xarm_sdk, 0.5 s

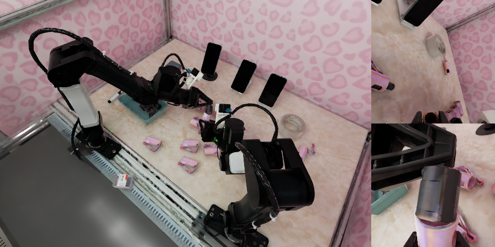R 268 -41 88, 49 81 -31, 70 -58 -42, 30. L 319 -20 144, 53 -79 -31, -27 -50 83, 13. Camera -169 -224 733, 49 31 -81, 53 -84 0
right.set_servo_cartesian([268.4, -40.6, 88.0, -127.0, -58.6, 1.5])
right.set_gripper_position(286)
left.set_servo_cartesian([319.1, -20.1, 143.5, 110.5, -28.2, 23.5])
left.set_gripper_position(126)

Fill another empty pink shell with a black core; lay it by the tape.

right.set_servo_cartesian([269.2, -40.1, 90.3, -126.2, -59.1, 0.9])
right.set_gripper_position(0)
left.set_servo_cartesian([313.9, -18.3, 136.0, 116.6, -43.5, 15.2])
left.set_gripper_position(0)
